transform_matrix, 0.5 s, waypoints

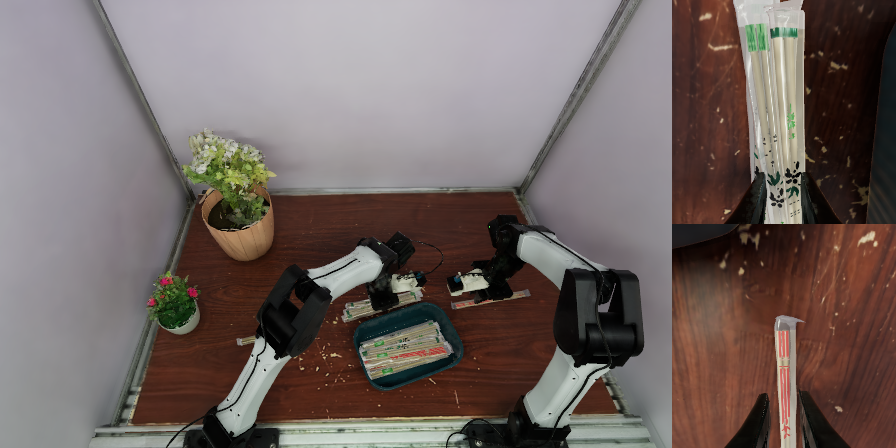R 327 -291 51, -4 17 -99, 99 16 -1, 19. L 325 -48 21, 1 -15 -99, -98 -20 2, 23. Camera -102 75 896, 62 0 -78, -2 -100 -1
right matrix: -0.156 0.987 -0.039 0.327 0.973 0.161 0.167 -0.291 0.171 -0.012 -0.985 0.051; gripper: 0.019
left matrix: 0.205 -0.979 0.015 0.325 -0.967 -0.205 -0.149 -0.048 0.149 0.016 -0.989 0.021; gripper: 0.023

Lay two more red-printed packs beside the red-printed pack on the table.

right matrix: -0.160 0.986 -0.035 0.305 0.973 0.164 0.162 -0.268 0.166 -0.008 -0.986 0.100; gripper: 0.038
left matrix: 0.192 -0.981 0.025 0.310 -0.969 -0.194 -0.157 -0.002 0.159 0.006 -0.987 0.068; gripper: 0.027
